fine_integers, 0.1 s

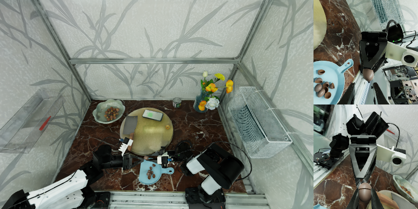R 152 -15 182, -4 100 4, 88 2 48, 20. L 143 28 182, 11 -97 -23, -46 -26 85, 28. Camera -112 -62 888, 67 -1 -75, -3 -100 -2
15222,-1453,18150,-8664,-15401,-15670,1999,14294,2763,18155,17912,-3573,4405,2774

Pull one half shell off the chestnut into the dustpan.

15192,-1476,18152,-8660,-15399,-15675,852,14759,1968,18753,17747,-3540,4664,2838
